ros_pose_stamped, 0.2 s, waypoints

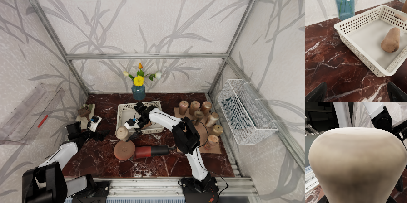R 228 109 204, -59 78 -19, 77 62 13, 59. L 328 272 128, 68 -53 -50, -60 -80 4, 94. Camera -91 -45 878, 64 -1 -76, -4 -100 -1
right_pose: {position: {x: 0.2282, y: 0.1088, z: 0.2041}, orientation: {x: -0.297, y: -0.711, z: -0.320, w: 0.551}}
right_gripper: {position: 0.0593}
left_pose: {position: {x: 0.3277, y: 0.2724, z: 0.1282}, orientation: {x: 0.826, y: -0.263, z: 0.468, w: 0.173}}
left_gripper: {position: 0.0945}

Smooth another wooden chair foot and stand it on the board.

right_pose: {position: {x: 0.2103, y: 0.1032, z: 0.2035}, orientation: {x: -0.311, y: -0.671, z: -0.277, w: 0.614}}
right_gripper: {position: 0.0192}
left_pose: {position: {x: 0.3288, y: 0.2738, z: 0.1266}, orientation: {x: 0.812, y: -0.283, z: 0.481, w: 0.172}}
left_gripper: {position: 0.0948}
